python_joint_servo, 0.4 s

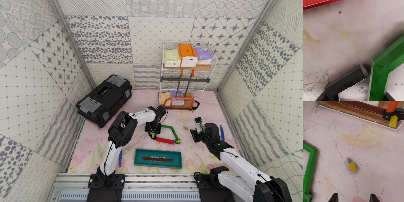R joints 14 55 21 -6 -3 -5, 279 -229 103, 73 22 -65, 31 -95 2, 39. L joints -41 125 90 -55 -2 -30, 307 43 14, 0 1 -100, -18 -98 -1, 61. Camera -119 62 894, 63 -1 -78, 0 -100 1
right.servo_j([0.243, 0.959, 0.365, -0.102, -0.046, -0.086])
right.gripper.move(0.039)
left.servo_j([-0.716, 2.173, 1.564, -0.956, -0.027, -0.528])
left.gripper.move(0.061)

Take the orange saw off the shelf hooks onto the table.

right.servo_j([0.278, 1.190, 0.221, 0.555, 0.121, 0.008])
right.gripper.move(0.040)
left.gripper.move(0.019)
